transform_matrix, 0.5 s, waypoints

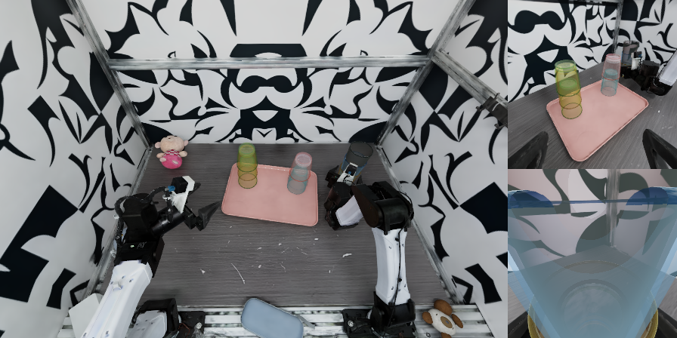R 512 -338 65, 83 -55 -1, -55 -83 1, 89. L 297 198 242, 68 -71 -17, -72 -69 2, 90. Camera -52 64 802, 62 -1 -78, -1 -100 0
right matrix: 0.012 -0.553 0.833 0.512 0.001 -0.833 -0.553 -0.338 1.000 0.008 -0.009 0.065; gripper: 0.089
left matrix: 0.131 -0.720 0.682 0.297 -0.105 -0.694 -0.713 0.198 0.986 0.021 -0.166 0.242; gripper: 0.090

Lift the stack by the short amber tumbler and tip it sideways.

right matrix: 0.014 -0.552 0.834 0.512 0.004 -0.834 -0.552 -0.339 1.000 0.011 -0.009 0.065; gripper: 0.049
left matrix: 0.131 -0.720 0.682 0.297 -0.106 -0.694 -0.712 0.198 0.986 0.021 -0.167 0.242
